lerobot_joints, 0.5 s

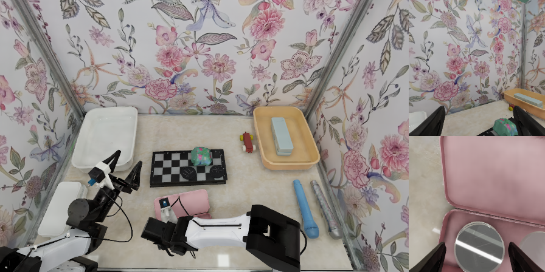R joints 76 105 63 -29 23 48, 160 54 42, 46 20 -86, 39 -92 0, 76. L joints -17 65 9 78 9 -5, 293 181 277, 82 -43 37, -47 -88 1, 82. Camera -128 -48 898, 64 -1 -77, 0 -100 1
{"right_j1.pos": 75.6, "right_j2.pos": 104.7, "right_j3.pos": 63.5, "right_j4.pos": -28.9, "right_j5.pos": 23.3, "right_j6.pos": 48.1, "right_grip.pos": 81, "left_j1.pos": -17.5, "left_j2.pos": 64.7, "left_j3.pos": 8.7, "left_j4.pos": 78.2, "left_j5.pos": 9.3, "left_j6.pos": -4.6, "left_grip.pos": 88}

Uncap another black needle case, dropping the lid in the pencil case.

{"right_j1.pos": 75.5, "right_j2.pos": 105.9, "right_j3.pos": 62.9, "right_j4.pos": -28.7, "right_j5.pos": 23.0, "right_j6.pos": 48.5, "right_grip.pos": 81, "left_j1.pos": -17.5, "left_j2.pos": 64.7, "left_j3.pos": 8.7, "left_j4.pos": 78.2, "left_j5.pos": 9.3, "left_j6.pos": -4.6, "left_grip.pos": 88}
